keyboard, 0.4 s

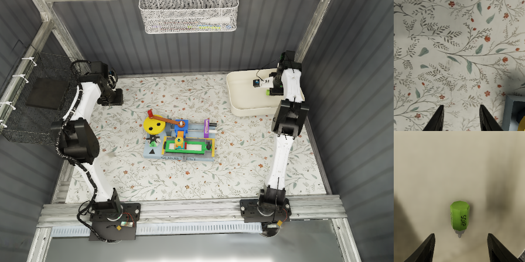R 361 884 758, 0 92 38, 3 -38 92, 63. L -387 813 632, -1 93 36, 100 0 2, 38. Camera 959, -2 86 50, 100 3 0

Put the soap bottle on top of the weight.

R> f19 w6 e1
